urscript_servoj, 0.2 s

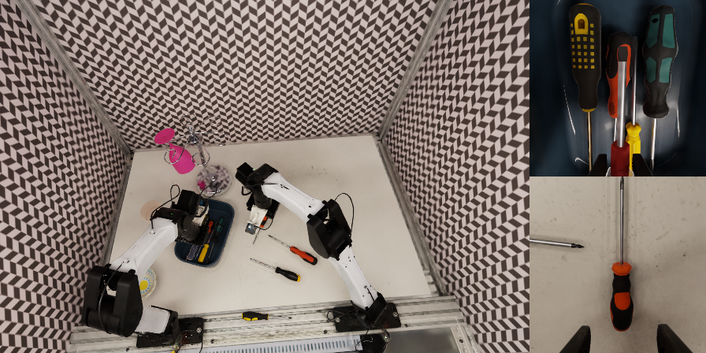R joints 40 134 121 -76 1 -113, 354 -9 71, 2 0 -100, 46 89 1, 47. L joints -17 86 56 -50 1 2, 278 220 77, 17 -6 -98, -32 -95 1, 18. Camera -93 -8 993, 55 -1 -84, -7 -100 -3
servoj([0.6970, 2.3385, 2.1144, -1.3253, 0.0099, -1.9694]) # right
rq_move(123) # right
servoj([-0.2922, 1.4961, 0.9854, -0.8645, 0.0099, 0.0295]) # left
rq_move(204) # left

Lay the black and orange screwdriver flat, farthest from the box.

servoj([0.6748, 2.3920, 2.0933, -1.2624, 0.0083, -1.9932]) # right
rq_move(122) # right
servoj([-0.2929, 1.5645, 0.9348, -0.7454, 0.0110, 0.0360]) # left
rq_move(255) # left
